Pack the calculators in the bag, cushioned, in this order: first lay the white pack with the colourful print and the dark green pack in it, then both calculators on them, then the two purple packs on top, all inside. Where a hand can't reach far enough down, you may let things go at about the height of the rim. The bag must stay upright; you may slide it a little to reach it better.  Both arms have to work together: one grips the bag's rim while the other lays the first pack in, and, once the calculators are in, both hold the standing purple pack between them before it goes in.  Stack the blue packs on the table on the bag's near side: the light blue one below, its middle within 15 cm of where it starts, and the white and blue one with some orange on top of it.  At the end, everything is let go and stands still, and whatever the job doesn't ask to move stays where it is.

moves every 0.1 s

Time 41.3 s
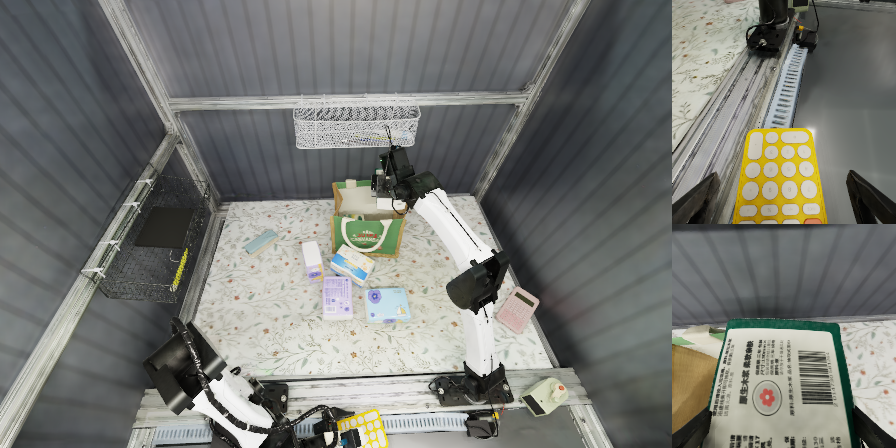C552 R542655412503565576600500497079 L513710251584550522526499403090

hold
R500503501 L499507499504500501500
R501506502501500500490 L499514498508499502500
R501515502 L499522498512498503500
R501521501 L500525500514497502500
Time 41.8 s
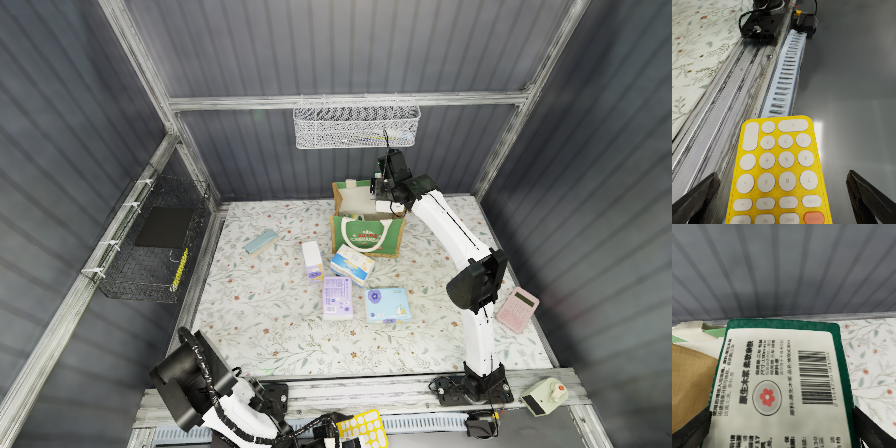C552 R542662413504567574600498497079 L512716249581553525523509403090

R502517499 L501520503510497499500
R502503500505500503490 L502513505505497497500
R502488500508500504490 L502505505501497496500
R502483501509500504490 L500503507500497496500
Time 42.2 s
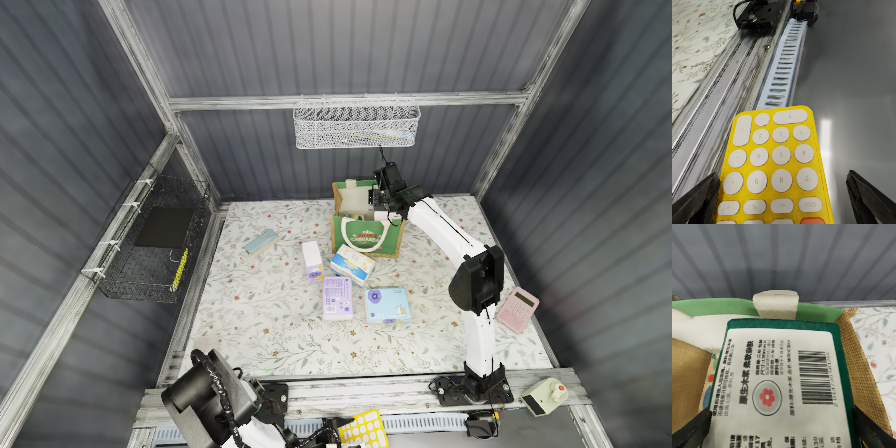C552 R542672413504569572600497497079 L513720248581551527524513404090

R502485500507500504490 L498504511500497498500
R503488500506500503490 L496506513500498499500
R503491500505500502490 L495507513
R503493499504500502490 L495507512500498500500
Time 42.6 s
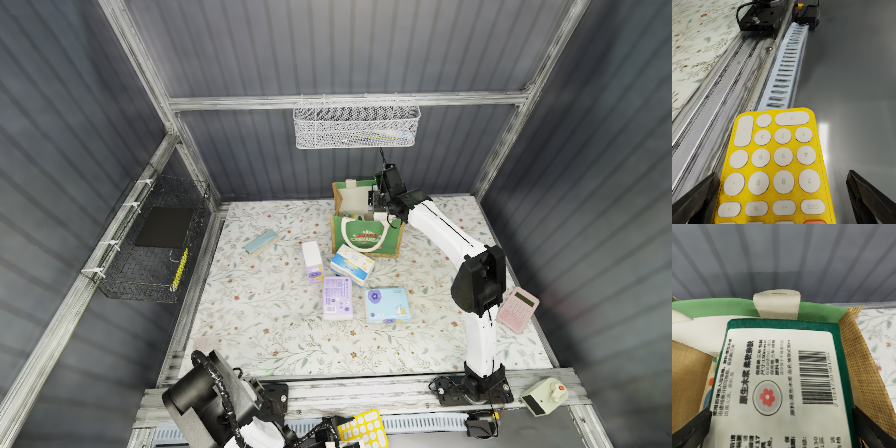C552 R542673413504567574600498497079 L513720249582550527525511404090

R503488498504500502490 L496506510
R504487497504500502490 L496509509495499499500
R505487496503500501490 L495513509489499498500
R505487496 L495513508490500498500
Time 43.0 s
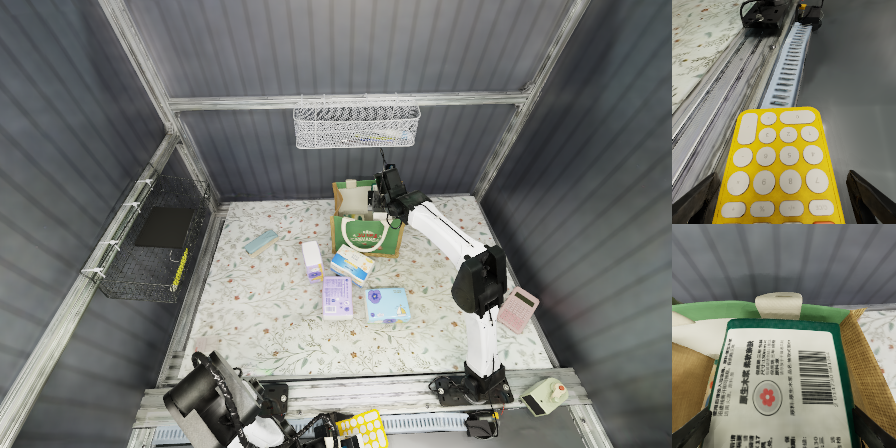C552 R542673414503566575600499497079 L513722251583550525526505404090

R505488496502500501514 L497508504493500499500
R505488496502500501512 L499503501495500499500
R504489497502500501511 L499503502497499500500
R503493498 L498503504
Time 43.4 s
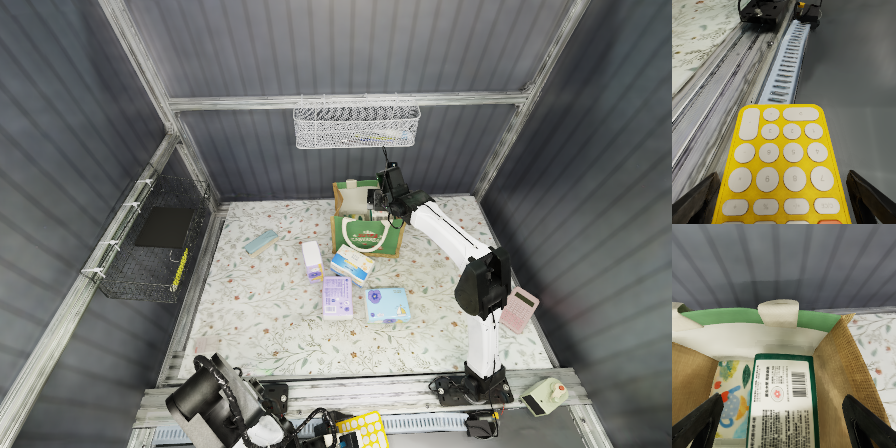C552 R542669413502564577600500497089 L513722250584550522525500403090

L498504505
R500507499 L497504505
R500508500 L497504504
R499506500 L497503503
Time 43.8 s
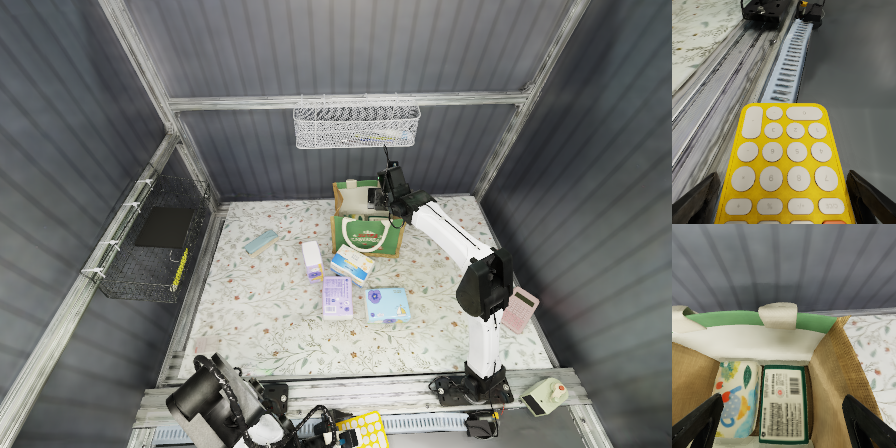C552 R542669413502564577600501497089 L512723251584550522526499403090

R500505500 L499502502
R499505500 L499502502
R499505500 L499502502
R499505500 L499501502
R500504500
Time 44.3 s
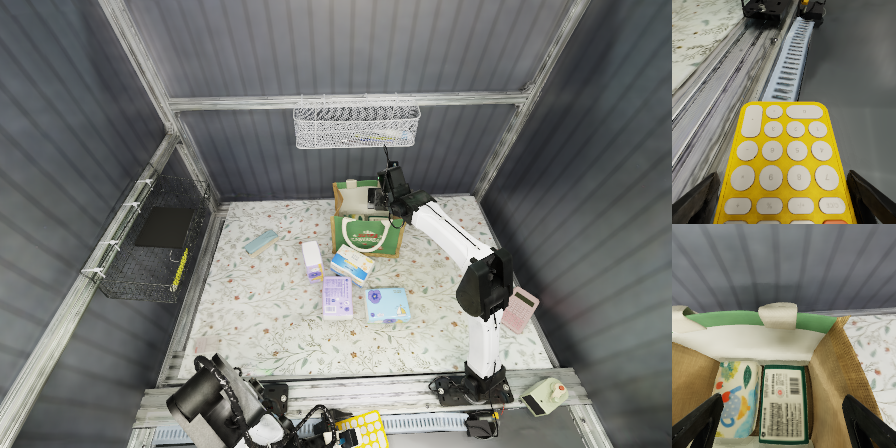C552 R542669412502564577600501497089 L512723251583551522526499404090

R500504500
R499504500
R499504500
R499504500
R499503501
R499503501
R500502501
hold
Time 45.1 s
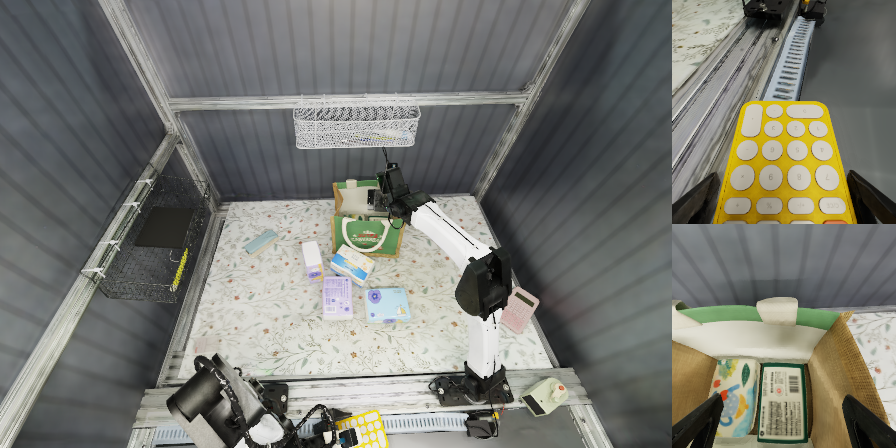C552 R542671412502565576600500497089 L512723251583551523527499404090

R499498500
R499497500
R499497500
R500497501
R500498501
R500497501
R499497500 L500494499
R500497500 L499489498500501499500
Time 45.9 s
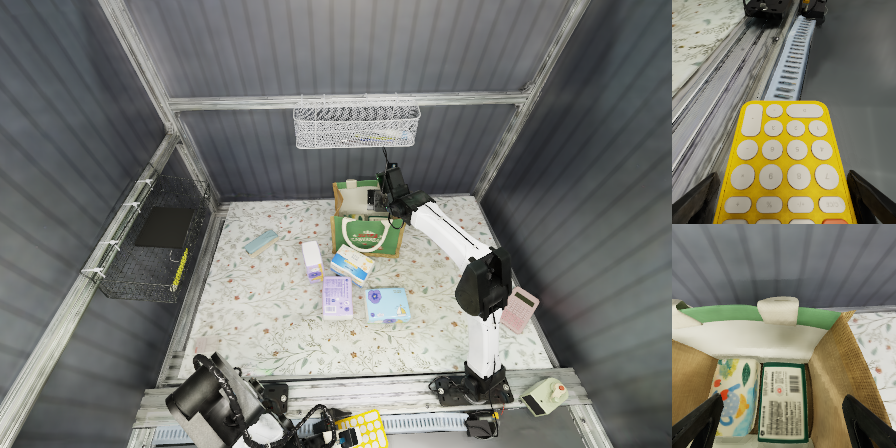C552 R542671412502565576600500497089 L512722252583551523527500404090

R500497501 L500489495506501501500
R500497501 L501493492513501503500
R500498500 L501501493515500504500
L501506496514500503500
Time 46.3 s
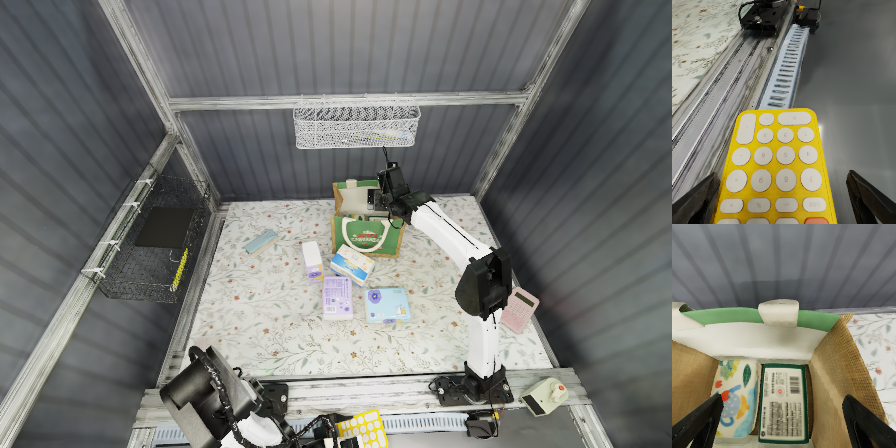C552 R542670413502564576600500497089 L513720249583550525525507404090

L499508503511499503500
L500505503507499502500
L501500503503499499500
L502499504
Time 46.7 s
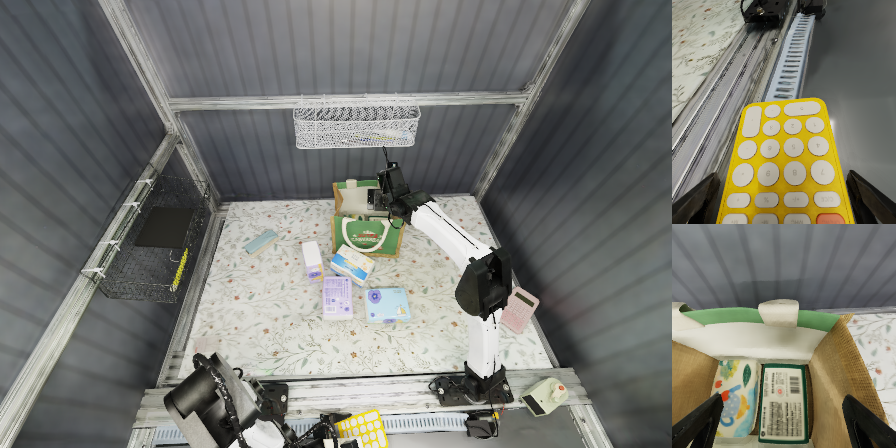C552 R542670413502564576600500497089 L512722251581551529525514404090

L501499503
L501501503497500498500
L501502502492500497500
L502503501488500496500
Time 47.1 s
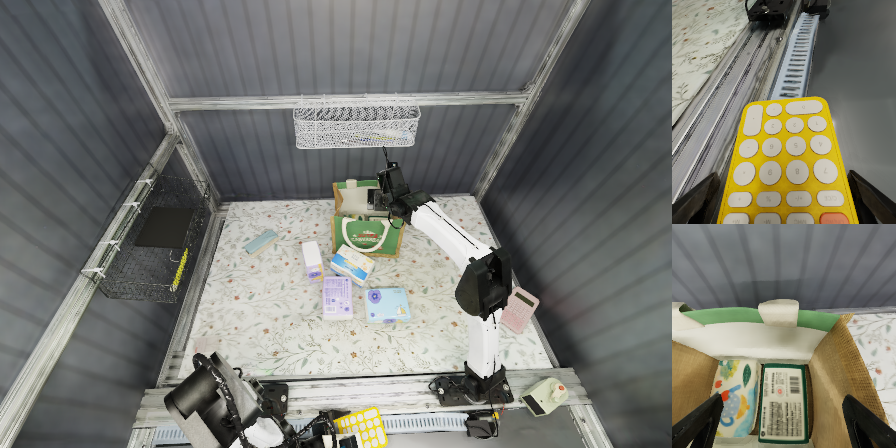C552 R542670413502564576600500497089 L511723253581551529526512404090

L503503496485501495500
L504502493488501496500
L504501492491501497500
R500498500 L504500492494501498500
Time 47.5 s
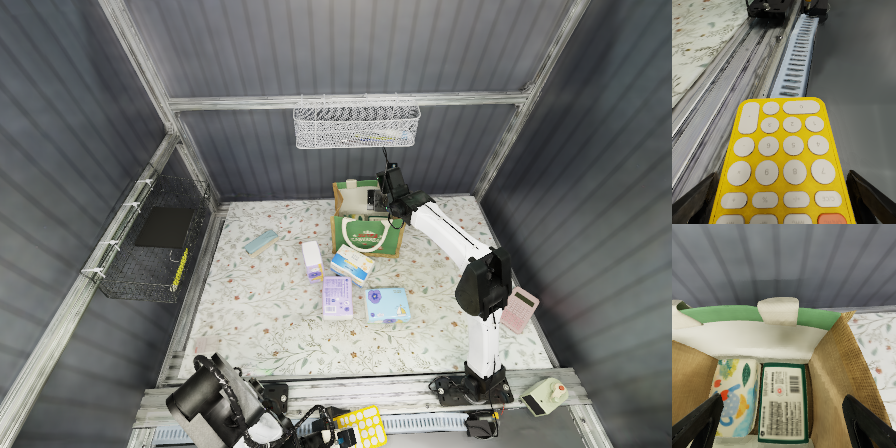C552 R542671412502565576600500497089 L511723253583550524526504403090

R500498500 L503500494495500498500
R500498500 L502501496496500499500
R500498500 L502501496496500499500
L501501497497501499500
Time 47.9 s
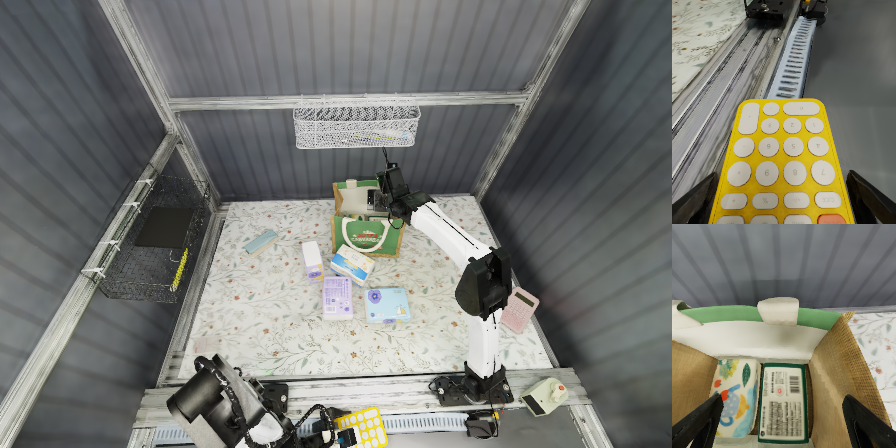C552 R542671412502565576600500497089 L512723252583550523526501403090

L501501498
hold
hold
hold
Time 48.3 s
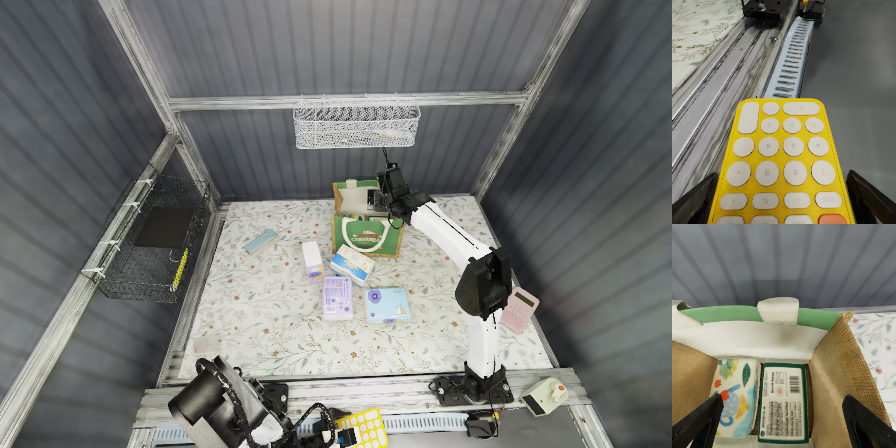C552 R542671412502565576600500497089 L512723252584550521525499403090

hold
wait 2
L501503501501499501500
L503505502
L503505501
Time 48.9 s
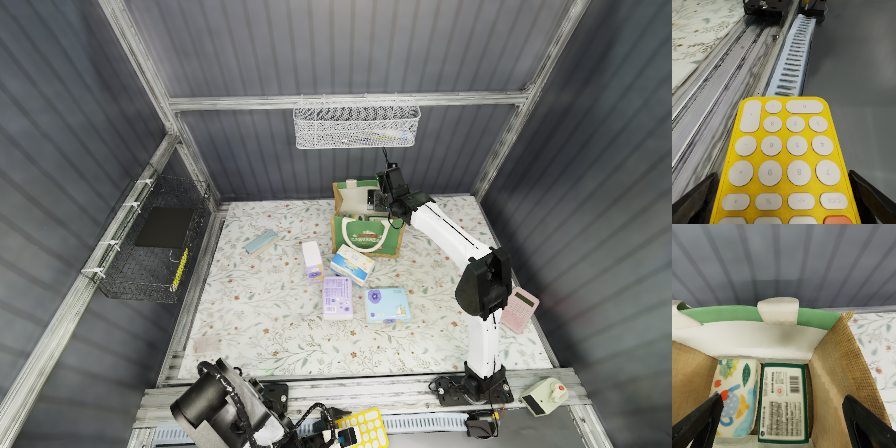C552 R542671412502565576600500497089 L512724252584550522526500403090

L503502499
L501502499
L500502499
L500503499
L500503499
L500502499
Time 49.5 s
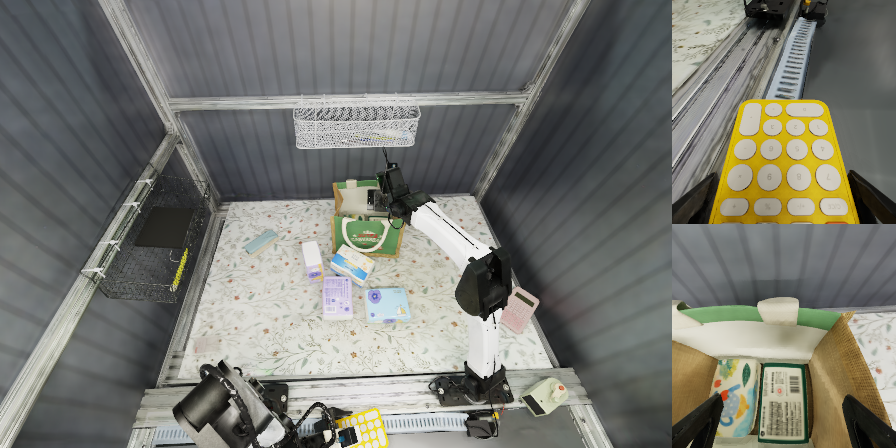C552 R542671412502565576600500497089 L513724252584549523526499404090

L500502499
L500502499
L499502499
L499502500
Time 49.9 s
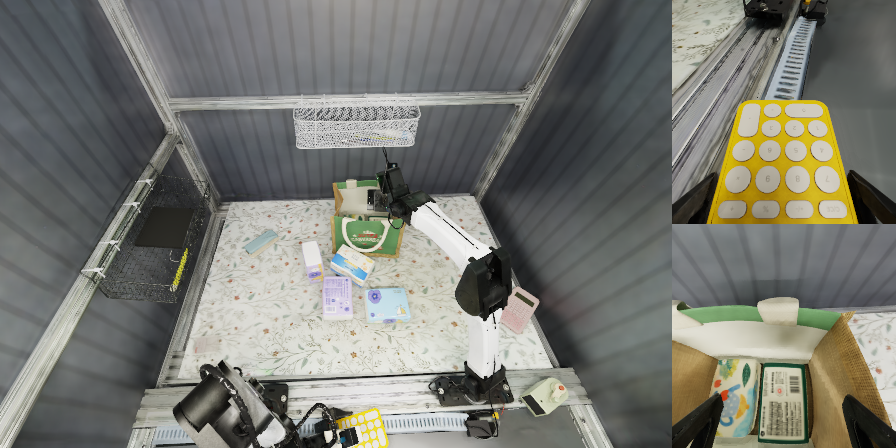C552 R542671412502565576600500497089 L513724252584550523526500404090

L499502500
L499502500
L499502500
L499502500500500501460
L499502500500500501460
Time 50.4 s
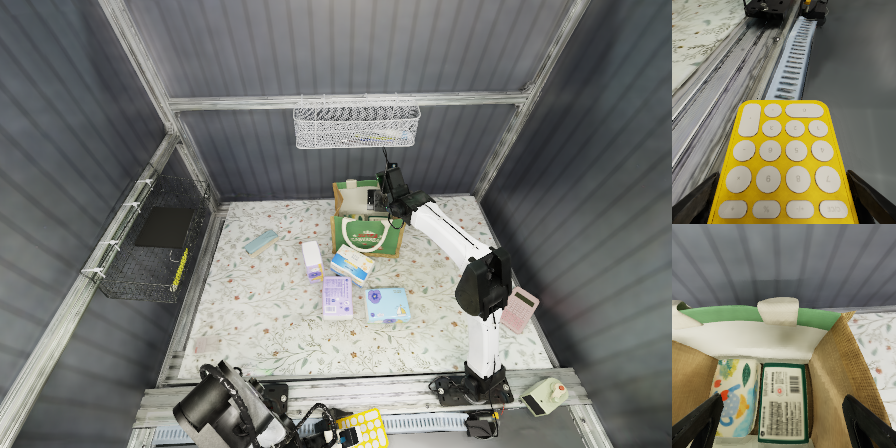C552 R542671412502565576600500497089 L513724252584550523527500404087

L499502500500500501460
L499501500500500501460
L499501500500500501460
R500485500 L499490506500499501490
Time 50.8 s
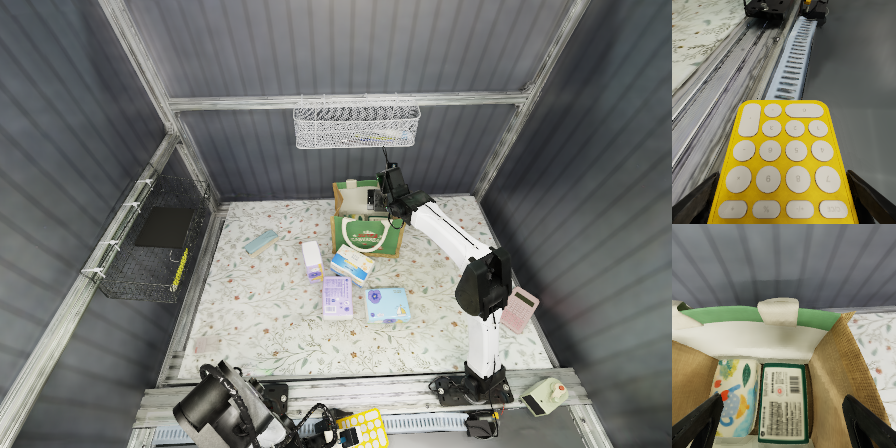C552 R542670412502565576600500497089 L513724252583550523527500404087

R500471500 L499479511500498501490
R511467494500502500500 L500475524500495500490
R522480486497504498500 L502474534501492498490
R522506484493504496500 L502483529503493498490
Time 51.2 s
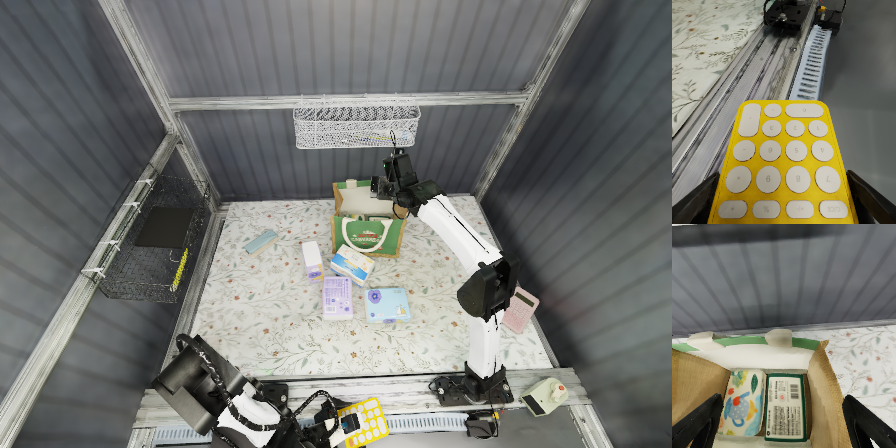C552 R544655412501560580600503496089 L513719259581553526532497405087

R529509481493506496500 L501483530504494499490
R533508479495507497500 L503478532504494498490
R539508475495508497500 L505469539503492495490
R542504475497509498500 L506467539503492494490
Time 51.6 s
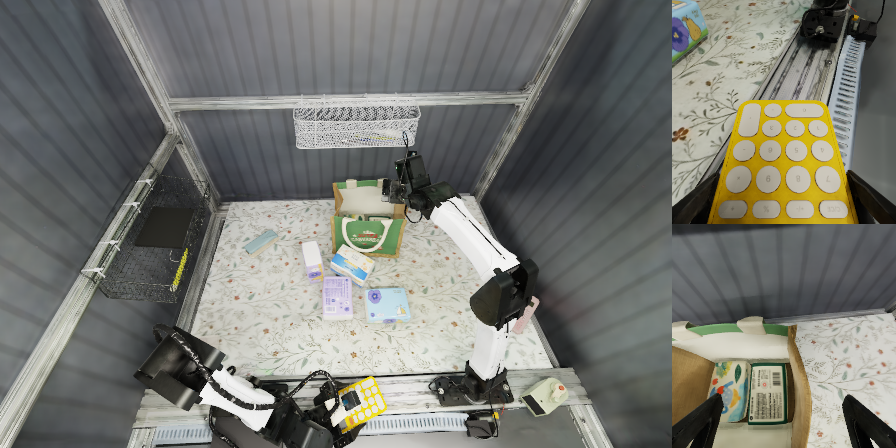C552 R554654406506562578600501492089 L512714270577554533541498409087

R542505476498509499500 L505469537504493496490
R540509476498509499500 L505468537504493497490
R534512480499508499500 L508463536504493496490
R529513485499508500500 L511456535504493494490
